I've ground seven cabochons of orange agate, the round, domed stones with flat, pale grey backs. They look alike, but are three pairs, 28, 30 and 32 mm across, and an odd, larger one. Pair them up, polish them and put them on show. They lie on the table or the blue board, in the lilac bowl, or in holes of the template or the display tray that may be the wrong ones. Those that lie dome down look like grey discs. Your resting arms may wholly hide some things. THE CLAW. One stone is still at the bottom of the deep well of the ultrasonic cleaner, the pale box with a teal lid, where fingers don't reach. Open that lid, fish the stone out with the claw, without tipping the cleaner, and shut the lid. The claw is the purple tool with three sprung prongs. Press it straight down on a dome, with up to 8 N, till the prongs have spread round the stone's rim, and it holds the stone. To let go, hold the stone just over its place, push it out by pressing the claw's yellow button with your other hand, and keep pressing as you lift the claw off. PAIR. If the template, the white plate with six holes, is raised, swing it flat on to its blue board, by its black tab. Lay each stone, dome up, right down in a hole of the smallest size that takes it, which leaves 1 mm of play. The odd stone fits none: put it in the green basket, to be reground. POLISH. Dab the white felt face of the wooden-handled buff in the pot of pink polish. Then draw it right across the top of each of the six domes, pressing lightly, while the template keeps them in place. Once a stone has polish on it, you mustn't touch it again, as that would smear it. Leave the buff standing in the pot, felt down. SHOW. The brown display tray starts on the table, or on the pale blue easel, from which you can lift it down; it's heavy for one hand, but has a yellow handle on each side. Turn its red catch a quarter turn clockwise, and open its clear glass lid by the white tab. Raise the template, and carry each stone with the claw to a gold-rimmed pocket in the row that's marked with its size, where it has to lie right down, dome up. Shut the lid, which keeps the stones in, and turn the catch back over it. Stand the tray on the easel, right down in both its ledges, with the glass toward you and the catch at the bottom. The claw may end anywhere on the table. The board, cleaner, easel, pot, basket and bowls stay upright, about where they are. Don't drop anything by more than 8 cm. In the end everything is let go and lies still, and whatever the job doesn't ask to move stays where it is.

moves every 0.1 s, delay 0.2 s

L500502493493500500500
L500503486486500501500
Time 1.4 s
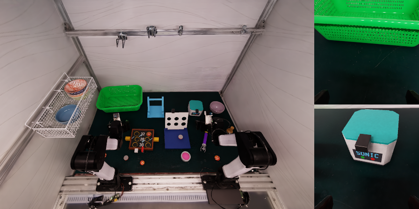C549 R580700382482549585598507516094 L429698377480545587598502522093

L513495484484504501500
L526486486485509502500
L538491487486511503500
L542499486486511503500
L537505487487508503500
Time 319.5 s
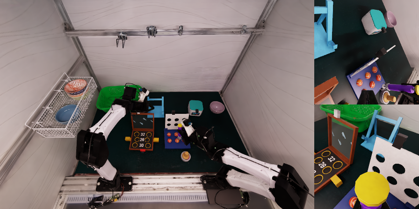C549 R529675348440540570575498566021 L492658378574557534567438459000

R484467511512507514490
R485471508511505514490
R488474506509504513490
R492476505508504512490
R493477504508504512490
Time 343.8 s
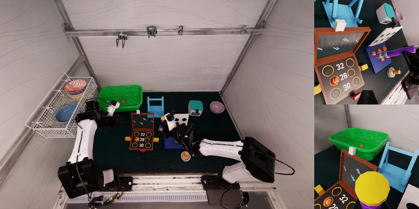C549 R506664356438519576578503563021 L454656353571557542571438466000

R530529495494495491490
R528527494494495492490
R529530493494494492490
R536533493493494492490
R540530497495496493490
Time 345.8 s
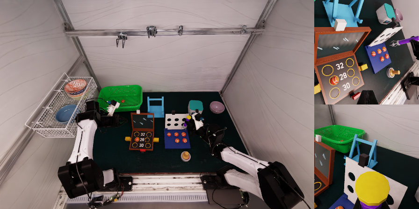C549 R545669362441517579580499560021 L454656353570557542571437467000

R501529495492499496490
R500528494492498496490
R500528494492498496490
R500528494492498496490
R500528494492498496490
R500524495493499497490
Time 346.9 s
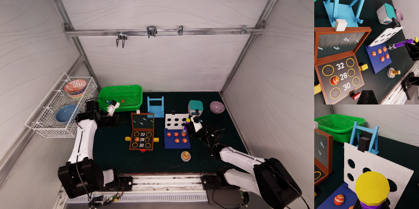C549 R545677361441525577579501561021 L453656353570558542571438467000

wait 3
R501506500
R502511500
R501509500
R500503501
R498500501503500502490
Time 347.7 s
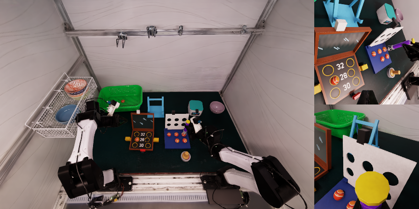C549 R546682360442529576580501560021 L453656353570558542571438467000

R499500501
R499503500
R500506500
R500506500
R501508499499501499490
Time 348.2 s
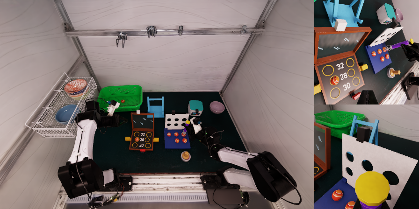C549 R546682361441526577579501561021 L453656353570558542571438467000

R501510498
R502511498497501499490
R503510499497501499490
R503510499497501499490
R501510498497501499490
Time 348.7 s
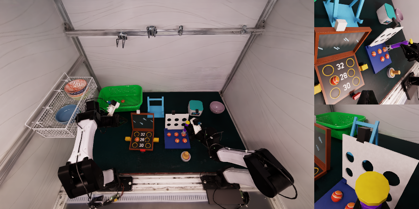C549 R546683361441524577579500561021 L453656353570558542571438467000

R501509498497501499490
R501509498496501498490
R502509499496501498490
R502509499496501499490
R502508499497501499490
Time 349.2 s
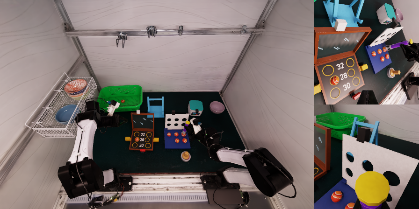C549 R546683361441524577579500561021 L453656353570558542571438467000

R501508498497501499490
R501508498497500499490
R502507499497501499490
R502507499497501499490
R501507498
R502506499
R501503500
hold
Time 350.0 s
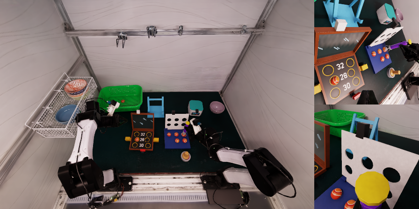C549 R546685360441526577580501561021 L453656353570558542571438467000

hold
R499490503503500501490
R497479505507500503490
R496477505506499502490
R495475505506499502490
R496469504505499502490
R496463504505499502490
R498458503505499502490
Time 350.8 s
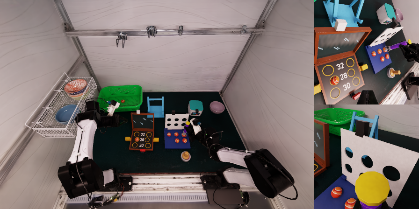C549 R546685360442528576580502560021 L453656353570558542571438467000

R498452504506500502490
R497453506509499504490
R496456508511499505490
R495462509512499505490
R493460510513499505490
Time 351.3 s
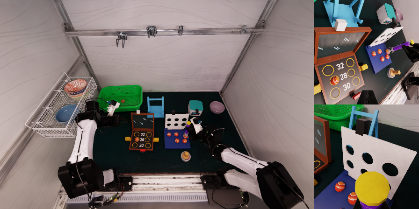C549 R547683358443537574580504560021 L453656353570558542571438467000

R493456511514499506490
R493456512515499506490
R494458511514499506490
R495465508513499505490
R496474506510499504490
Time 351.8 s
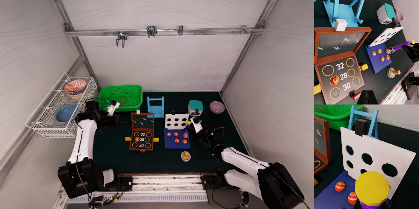C549 R547680359443535575580503559021 L453656353570558542571438467000

R497483504507499503490
R498489502505499502490
R498494501503499501490
R499497500
hold
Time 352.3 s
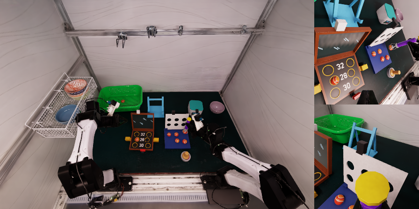C549 R546674361442526577580501560021 L453656353570558542571438467000

hold
R499502499
hold
hold
hold
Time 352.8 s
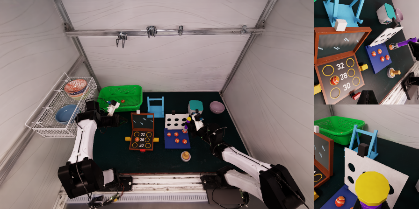C549 R546673361441525577580501560021 L453656353570558542571438467000

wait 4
R487494500
R474487500
R464481501
R477489503498503500490
R480497505496506500490
R477503505495507499490
R467501505495506499490
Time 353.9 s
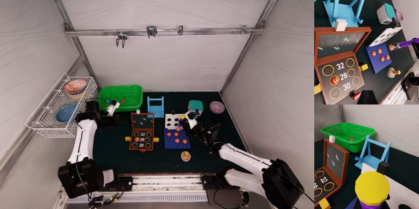C549 R534665360437522574576499565021 L453656353570558542571438467000

R477499505497505500490
R479499507498507501490
R475501506498507501490
R464500505498506501490
R474497505499505502490
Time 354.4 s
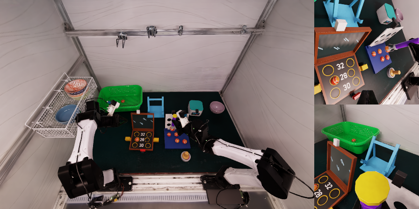C549 R520665360438526574577500564021 L453656353570558542571438467000

R477495508500506502490
R473496508501507502490
R462498506500506502490
R473500504500505502490
R476500505500505502490
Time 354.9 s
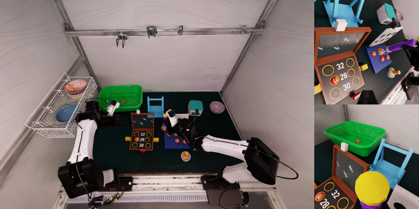C549 R505665361438527574576500564021 L453656353570558542571438467000

R473500507500506502490
R462500506500505502490
R472501503500504502490
R474504503500505502490
R473505505500506502490
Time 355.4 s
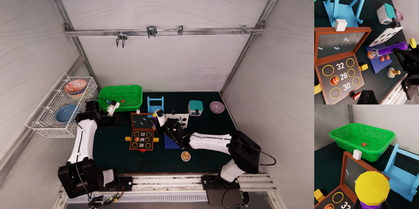C549 R492665361438526574577500564021 L453656353570558542571438467000

R462506506499505502490
R473506503499504501490
R475509503499504501490
R473513504499505500490
R468516504499505500490
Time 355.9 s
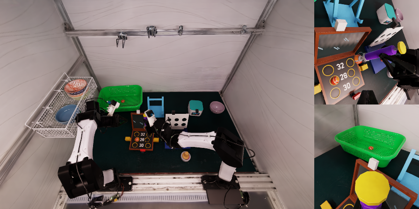C549 R478666362438525574577501564021 L453656353570558542571438467000

R466523502498504499490
R468527501498504499490
R480521502498504499490
R486524501499504499490 L501507512501499500500
R491523500499505499490 L501513521501497500500
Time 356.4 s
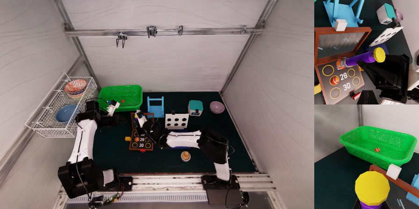C549 R463671363438524574577501564021 L453656353570558542571438467000

R491521501499505500490 L502516525500496500500
R493521499499504500490 L504518523498495499500
R496519498499503501490 L504515520499495500500
R498516498500504501490 L504514517499495500500
R499512499500504502490 L503510513499496500500
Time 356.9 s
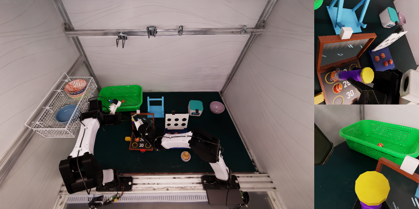C549 R460678362439526575577500563021 L454661360569557544572438468000

R500511499500504501490 L504509508499496500500
R501510499500503501490 L506508504499497500500
R501511500499503500490 L508509501
R502512499499503500490 L508507500
R502514499499503499490 L506504500
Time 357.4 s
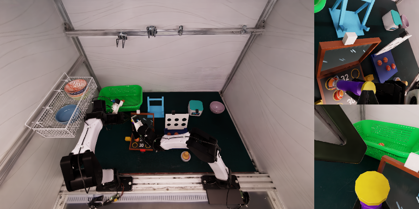C549 R459679362439525575578501563021 L456664363568557545572438470000

R502513499499503499490 L506503499
R502513499499503499490 L506501499
R502512499499503499490 L504501499
R502512499499503499490 L502500500
R502511499499503499490
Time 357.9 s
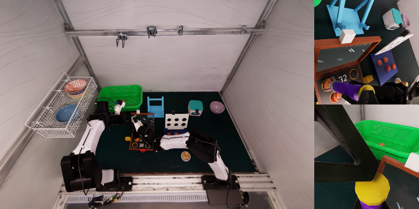C549 R459680362439524575578501563021 L459666363568558545572438470000

R502507500
R502503501
R502501501 L501500498
hold
hold
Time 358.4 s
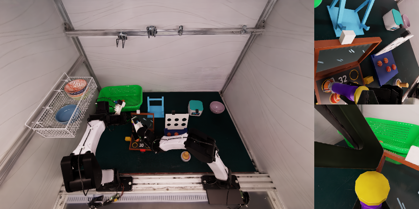C549 R459682362441525577580501561021 L459666363568557546573438471000

hold
hold
hold
hold
hold
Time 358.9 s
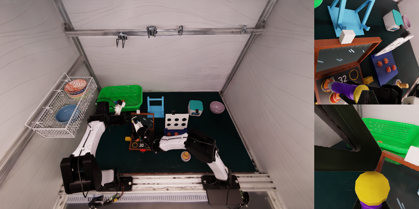C549 R459682362441525577580501560021 L459666363567558547573438471000

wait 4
R499501499 L503503499
R499502498 L506505497
R499503498 L505507499501500499500
R498504499500499501490 L502506503503500500500
R499507499 L500507504502499500500
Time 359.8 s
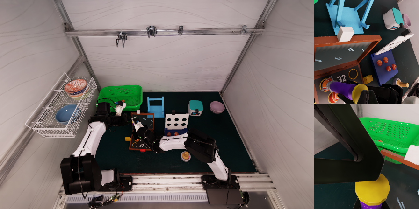C549 R459682362441525577580501560021 L461667361568558545573438471000

R499509498 L500507503
R499510498500499499490 L500507501499499500500
R498506499 L499504501
R498502499 L499504502
R498500499 L499506501
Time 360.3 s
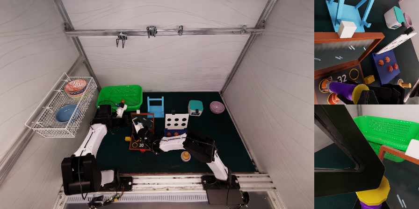C549 R459685362441525577580501560021 L461670362568557546573438471000

R498500499 L499508501
R498500499 L499508501
R498500499 L499505502
R498500499 L499503502
R498499499 L499503502
